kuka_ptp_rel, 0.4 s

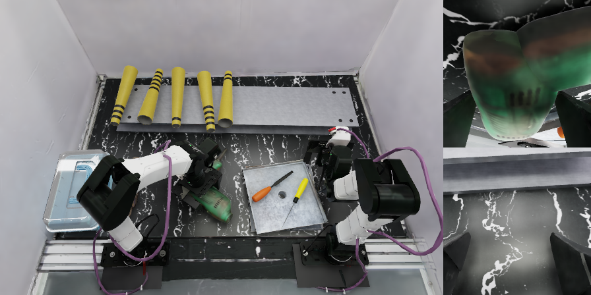R joints -2 94 15 58 4 2, 359 -326 38, 93 -10 -35, -10 -99 1, 90. L joints -43 95 57 -52 1 -96, 180 88 34, 1 -3 -100, 82 -58 2, 88. Camera -174 33 940, 51 1 -86, 0 -100 -1

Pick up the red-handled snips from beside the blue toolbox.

L: PTP_REL {A1 0.29, A2 -0.07, A3 0.00, A4 0.03, A5 0.57, A6 0.25}
L: GRIP(90.8)
